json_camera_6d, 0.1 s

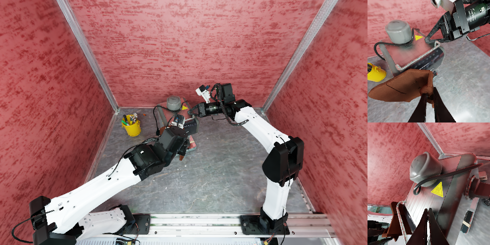R 34 -52 707, -90 12 42, 42 -7 91, 0. L -16 60 610, 26 -26 93, 95 26 -19, 9. Camera 798, 1 -64 -77
{"right": {"position": [0.034, -0.052, 0.707], "rotation": [-0.137, -0.990, -0.017, 0.419, -0.073, 0.905], "gripper": 0.000}, "left": {"position": [-0.016, 0.060, 0.610], "rotation": [0.196, -0.927, -0.318, 0.946, 0.265, -0.188], "gripper": 0.009}}

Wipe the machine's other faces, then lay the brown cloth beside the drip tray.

{"right": {"position": [0.049, -0.072, 0.705], "rotation": [-0.085, -0.996, 0.001, 0.457, -0.038, 0.888], "gripper": 0.000}, "left": {"position": [-0.043, 0.100, 0.610], "rotation": [0.344, -0.922, -0.175, 0.892, 0.380, -0.247], "gripper": 0.000}}
